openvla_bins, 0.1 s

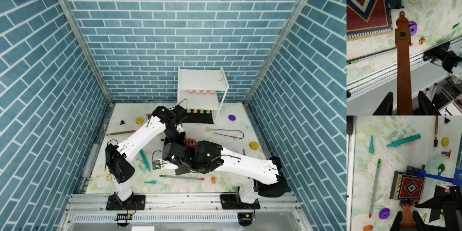R 3 194 634, -35 23 91, -15 -97 19, 16. L 41 171 714, 40 76 52, 90 -21 -38, 36. Camera 892, 0 -63 -78

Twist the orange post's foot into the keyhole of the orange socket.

132 121 130 125 126 131 0 128 128 128 128 128 128 100
